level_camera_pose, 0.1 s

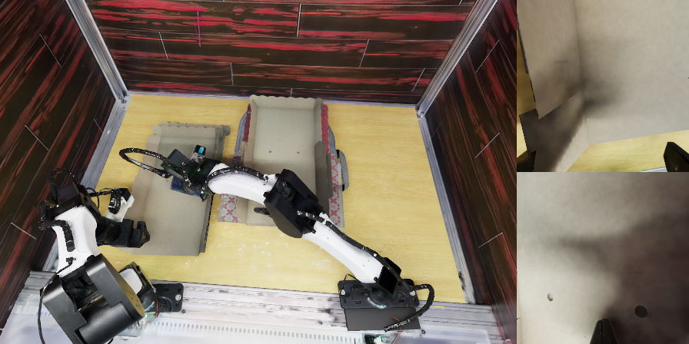R -240 870 513, -40 81 43, 88 47 -7, 0. L -355 818 314, 18 96 20, 98 -16 -9, 89. Camera 889, -1 84 54, 100 1 0
R440718378460581543588547493000 L411705329518596520598484491089

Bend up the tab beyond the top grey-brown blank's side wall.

R440720378461583541589545493000 L412701328518596519598482494089
